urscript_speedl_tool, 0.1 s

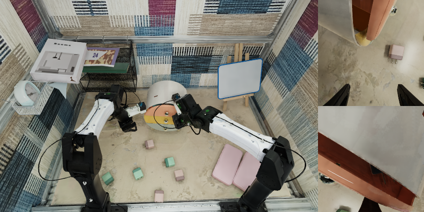R 92 694 493, -27 77 58, 90 -1 44, 0. L -132 741 491, 37 92 15, 40 -1 -92, 72. Camera 885, 0 77 63, 100 0 0

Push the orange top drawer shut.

speedl(in_tool([0.000, 0.000, 0.000, -0.05, -0.01, 0.03]), a=5) # right
rq_move(255) # right
speedl(in_tool([0.000, 0.000, 0.000, 0.00, 0.00, 0.00]), a=5) # left
rq_move(47) # left
